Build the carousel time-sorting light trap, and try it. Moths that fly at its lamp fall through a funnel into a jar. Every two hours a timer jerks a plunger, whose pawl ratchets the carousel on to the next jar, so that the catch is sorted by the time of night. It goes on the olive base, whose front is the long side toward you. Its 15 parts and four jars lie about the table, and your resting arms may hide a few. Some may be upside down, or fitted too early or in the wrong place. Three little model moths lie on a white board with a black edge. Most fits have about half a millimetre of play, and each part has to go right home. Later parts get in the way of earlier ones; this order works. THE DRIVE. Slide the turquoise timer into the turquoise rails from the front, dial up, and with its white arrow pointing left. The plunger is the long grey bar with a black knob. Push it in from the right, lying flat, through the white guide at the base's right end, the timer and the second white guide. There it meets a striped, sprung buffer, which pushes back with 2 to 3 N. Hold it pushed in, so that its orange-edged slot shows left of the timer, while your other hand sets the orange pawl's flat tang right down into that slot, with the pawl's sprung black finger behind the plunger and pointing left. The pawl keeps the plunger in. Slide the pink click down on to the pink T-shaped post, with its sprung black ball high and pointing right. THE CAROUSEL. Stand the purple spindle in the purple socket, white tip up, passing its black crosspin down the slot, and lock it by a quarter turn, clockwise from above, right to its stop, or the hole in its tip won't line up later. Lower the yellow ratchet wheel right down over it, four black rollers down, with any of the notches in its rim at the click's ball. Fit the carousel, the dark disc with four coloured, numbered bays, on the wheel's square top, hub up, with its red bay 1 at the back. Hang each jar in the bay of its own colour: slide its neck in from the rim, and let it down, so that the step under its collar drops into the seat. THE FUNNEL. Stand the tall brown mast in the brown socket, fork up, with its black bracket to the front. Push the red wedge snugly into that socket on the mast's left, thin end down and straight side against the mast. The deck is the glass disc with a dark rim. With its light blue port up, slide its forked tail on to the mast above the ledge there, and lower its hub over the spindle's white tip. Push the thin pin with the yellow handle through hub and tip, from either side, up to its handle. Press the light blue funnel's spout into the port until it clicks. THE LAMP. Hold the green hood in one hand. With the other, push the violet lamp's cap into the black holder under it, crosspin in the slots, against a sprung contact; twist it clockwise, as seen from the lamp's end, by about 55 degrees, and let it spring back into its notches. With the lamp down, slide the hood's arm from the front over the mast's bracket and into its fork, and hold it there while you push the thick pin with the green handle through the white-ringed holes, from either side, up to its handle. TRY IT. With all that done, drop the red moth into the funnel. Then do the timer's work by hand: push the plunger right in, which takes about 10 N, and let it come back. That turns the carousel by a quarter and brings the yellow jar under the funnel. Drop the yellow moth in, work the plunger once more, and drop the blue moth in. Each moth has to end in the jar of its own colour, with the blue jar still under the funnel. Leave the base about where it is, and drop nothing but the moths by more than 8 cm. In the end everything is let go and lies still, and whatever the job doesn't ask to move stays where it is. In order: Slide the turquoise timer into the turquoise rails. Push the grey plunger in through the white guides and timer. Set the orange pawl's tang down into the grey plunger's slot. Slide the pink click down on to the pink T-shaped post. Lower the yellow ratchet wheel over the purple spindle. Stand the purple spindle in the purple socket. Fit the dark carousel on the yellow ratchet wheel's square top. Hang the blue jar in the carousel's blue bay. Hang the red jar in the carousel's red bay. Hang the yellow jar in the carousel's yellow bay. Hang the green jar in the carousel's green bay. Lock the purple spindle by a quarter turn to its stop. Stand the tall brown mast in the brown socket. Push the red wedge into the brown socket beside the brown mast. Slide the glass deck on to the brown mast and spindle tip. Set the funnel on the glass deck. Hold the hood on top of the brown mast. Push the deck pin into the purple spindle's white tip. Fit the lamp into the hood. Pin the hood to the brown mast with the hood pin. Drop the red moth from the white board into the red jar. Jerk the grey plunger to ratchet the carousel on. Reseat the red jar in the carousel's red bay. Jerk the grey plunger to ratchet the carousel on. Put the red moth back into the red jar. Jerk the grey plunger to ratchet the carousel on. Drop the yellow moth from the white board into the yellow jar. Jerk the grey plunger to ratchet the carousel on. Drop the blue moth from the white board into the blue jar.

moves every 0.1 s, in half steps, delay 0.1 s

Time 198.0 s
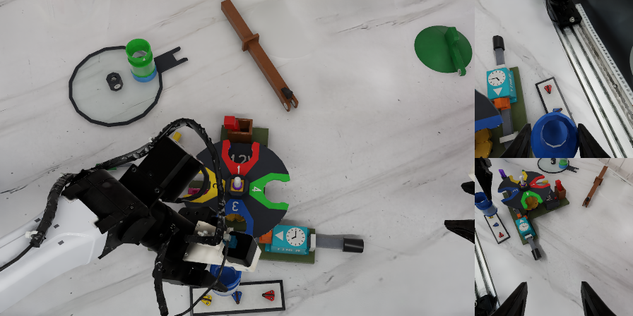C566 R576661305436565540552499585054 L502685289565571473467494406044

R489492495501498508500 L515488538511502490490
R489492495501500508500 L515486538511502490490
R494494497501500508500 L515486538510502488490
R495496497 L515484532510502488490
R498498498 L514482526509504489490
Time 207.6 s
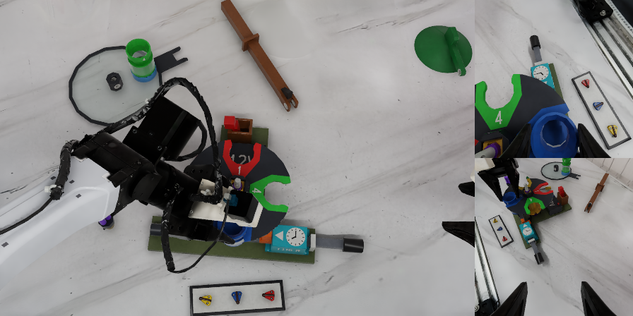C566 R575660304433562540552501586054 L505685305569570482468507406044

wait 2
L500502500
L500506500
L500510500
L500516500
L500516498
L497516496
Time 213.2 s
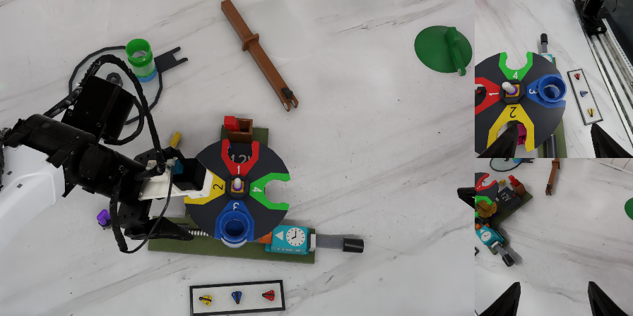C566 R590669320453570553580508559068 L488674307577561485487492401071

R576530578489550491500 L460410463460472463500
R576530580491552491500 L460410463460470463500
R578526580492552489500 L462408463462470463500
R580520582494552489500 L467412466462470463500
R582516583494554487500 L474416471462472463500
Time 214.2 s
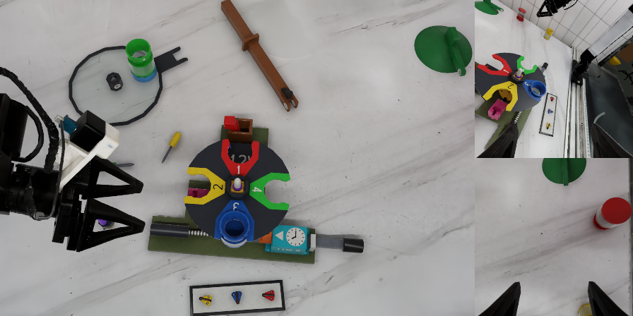C566 R613685344490585552599510503068 L475656303594533499519445419071

R585504587500552484500 L516442516463470465500
R585504587500552484500 L524446527463472467500
R585506585500552484500 L531444536465474467500
R572514579502542486500 L538446539467476468500
R558524571504532487500 L540442541469476468500
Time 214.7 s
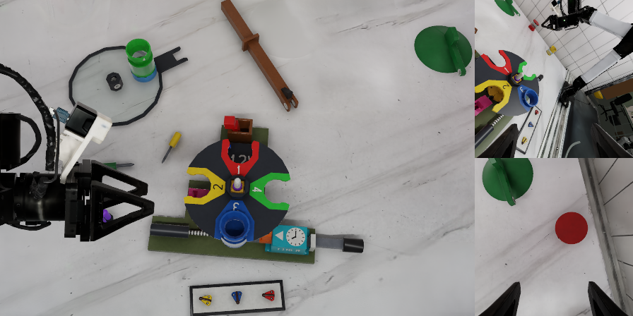C566 R625691357508589544597503475068 L479656307597523511525420445071

R540512551507520489500 L539438545471474470500
R526496539511514490500 L537438549474472471500
R519478534513508490500 L537436547476472473500
R517472534515506490500 L535440548476472473500
R516472530513504490500 L535444548474470473500
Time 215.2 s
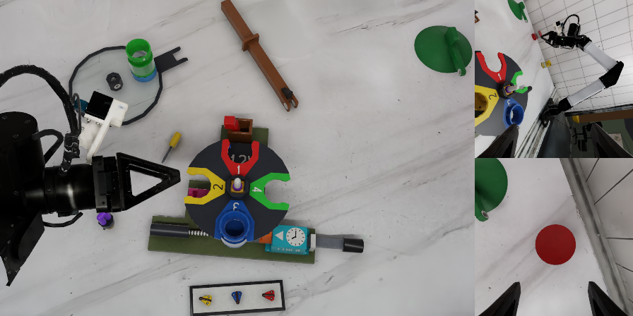C566 R628696360512590541595502468068 L487654315596516522521406474071

R514474530513502490500 L533450546472470474500
R512476527511502492500 L530450542474472473500
R509484519507502495500 L525450537480474475500
R505492509 L521450531487476478500
L513450520497484482500
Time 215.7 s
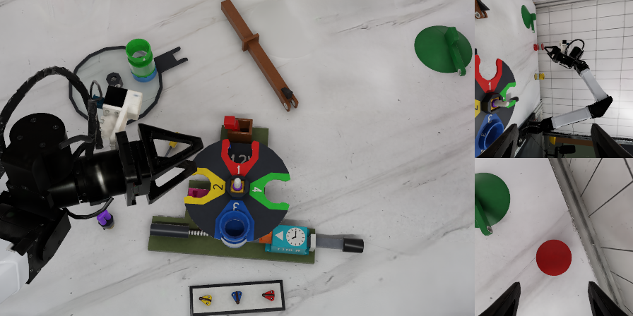C566 R630693364516587546594500466068 L493654322593515534515401502071

L508450517500486484500
R500504498 L508450515502488484500
R500504498 L514450512502490484500
R500504498 L516448512502490484500
R498504498 L514446514502490484500
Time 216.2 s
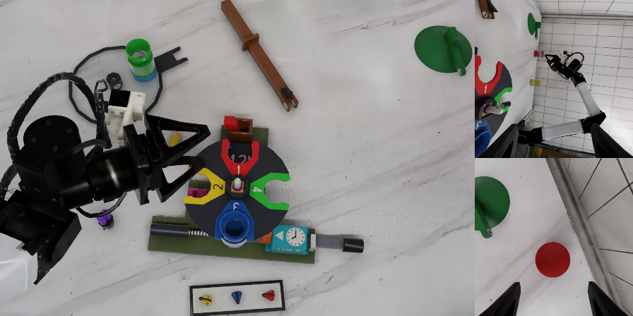C566 R630692364517587546594500466068 L495655325590516540511402514071

R498504498 L512442512506492483500
R500504498 L507438509512496484500
R498502498 L505434505516498486500
R498502498 L505432503520500487500
L504434501521502489500
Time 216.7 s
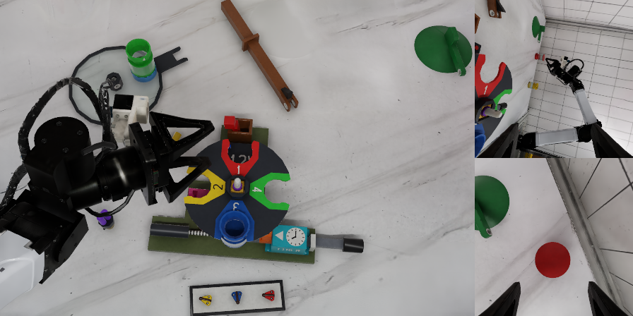C566 R630693364516587546594500466068 L496656327589517543508403521071

L504434501523502489500
L504438499521502489500
L503452495517502492500
L501468494511502494500
L501482496506502497500
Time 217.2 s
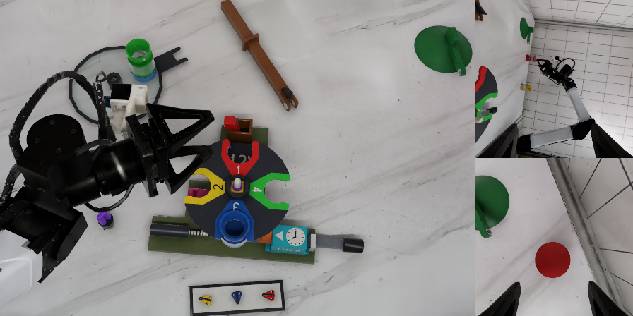C566 R630693364516587546594500466068 L496648327589509544504401512071

L500494498
hold
L500506498
L500506498
L500506500
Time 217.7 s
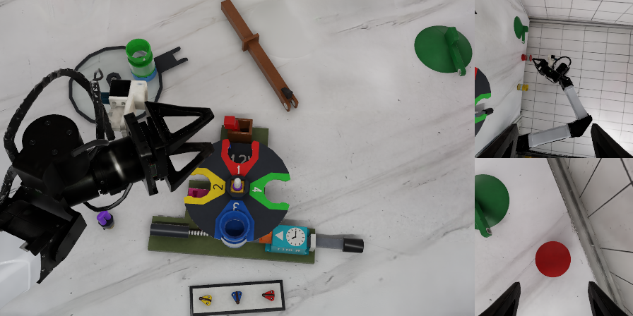C566 R630693364516587546594500466068 L496647327590507543503401511071

L500506500
L500506500
L500506500
L500506500
L500506500
L500504500
L500506500
L500504500
L500504500
L500504500
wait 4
R504518512
R505534520
R507538523
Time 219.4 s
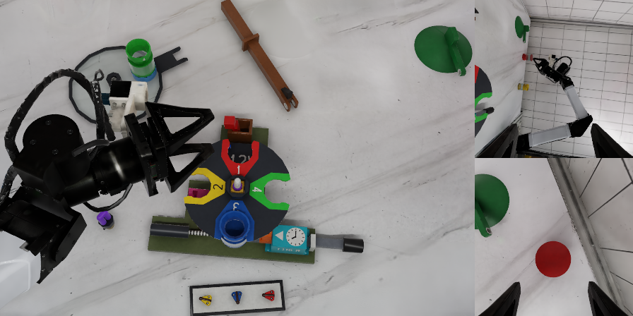C566 R630695364516588545594500466068 L496648327590508543503401511071

R510534529
R512522531506500499500
R513514533508502497500
R512504527508502497500
R510502525508502497500
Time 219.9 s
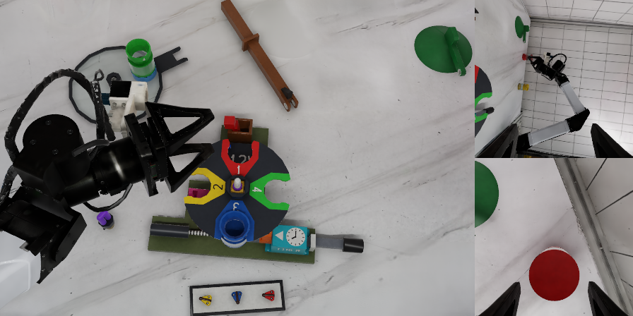C566 R630702366515589543594501466068 L496648327590508543503401511071

R512502525508500497500
R512506525508500497500
R512510525506500497500
R511510523506500497500
R509506521506500497500
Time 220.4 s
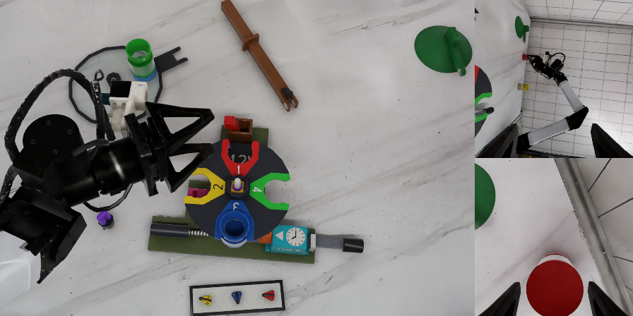C566 R631705368515589543594501466068 L496648327590508543503401511071

R509500519506500497500
R508494517506500497500
R506494515506500497500
R506494515506500497500
R506496513
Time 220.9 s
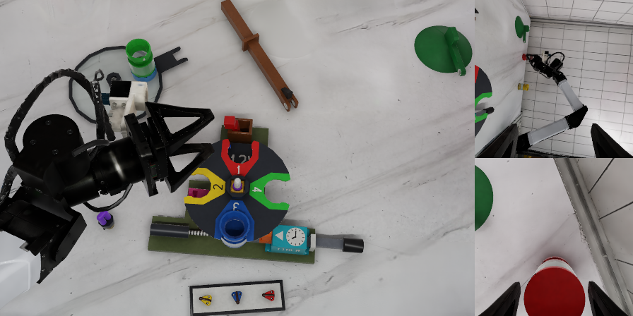C566 R631705369515588544594501466068 L496648327590508543503401511071

R506496511
R505498507
R503498504
hold
hold
